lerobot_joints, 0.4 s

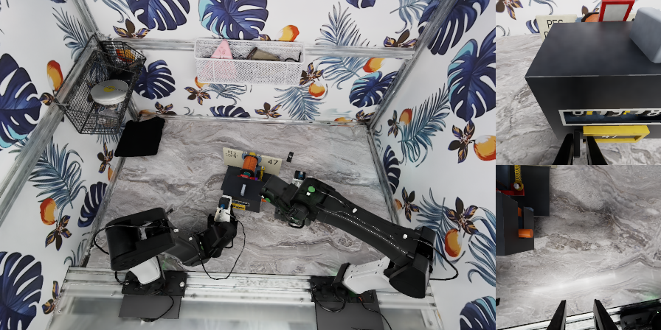R joints 58 80 76 -78 20 67, 187 -120 200, 36 -6 -93, -20 -98 -1, 25. L joints -64 94 17 47 -48 -23, 252 80 72, 92 -19 -34, -20 -98 0, 11. Camera -144 17 936, 56 0 -83, 3 -100 2
{"right_j1.pos": 57.7, "right_j2.pos": 79.7, "right_j3.pos": 75.8, "right_j4.pos": -77.6, "right_j5.pos": 20.3, "right_j6.pos": 67.2, "right_grip.pos": 27, "left_j1.pos": -63.7, "left_j2.pos": 93.8, "left_j3.pos": 16.9, "left_j4.pos": 46.8, "left_j5.pos": -47.7, "left_j6.pos": -23.1, "left_grip.pos": 12}

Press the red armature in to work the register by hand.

{"right_j1.pos": 57.7, "right_j2.pos": 79.7, "right_j3.pos": 75.8, "right_j4.pos": -77.6, "right_j5.pos": 20.3, "right_j6.pos": 67.2, "right_grip.pos": 28, "left_j1.pos": -66.0, "left_j2.pos": 91.0, "left_j3.pos": 15.3, "left_j4.pos": 43.2, "left_j5.pos": -50.5, "left_j6.pos": -24.9, "left_grip.pos": 11}
